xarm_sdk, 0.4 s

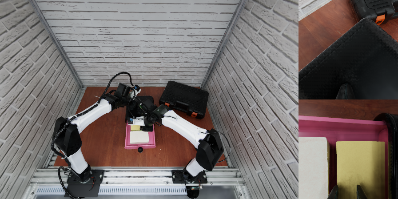R 243 -18 174, 12 45 -88, 98 6 16, 21. L 412 27 201, 52 -44 -73, -65 -76 -1, 0. Camera -116 -56 882, 63 -1 -78, 0 -100 1
right.set_servo_cartesian([243.0, -17.7, 173.6, 169.5, -25.9, 98.0])
right.set_gripper_position(190)
left.set_servo_cartesian([411.8, 26.7, 200.7, -179.5, -43.2, -40.7])
left.set_gripper_position(0)

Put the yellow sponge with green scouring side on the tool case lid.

right.set_servo_cartesian([244.9, -12.8, 154.6, 169.2, -25.9, 97.7])
right.set_gripper_position(184)
left.set_servo_cartesian([405.0, 33.3, 182.2, -179.7, -39.2, -40.1])
